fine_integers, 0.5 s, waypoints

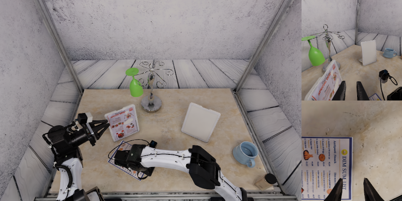R 176 86 55, 30 -18 -94, -48 -88 2, 34. L 270 263 290, 56 -83 0, -83 -56 2, 16. Camera -131 73 903, 66 -1 -75, -1 -100 0
17592,8593,5540,29006,-7339,5107,3374,27033,26334,29021,16392,-8442,16217,1578

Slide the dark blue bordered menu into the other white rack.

17595,8993,2140,29134,-7328,5181,3394,26989,26309,29006,16421,-8433,16288,1534
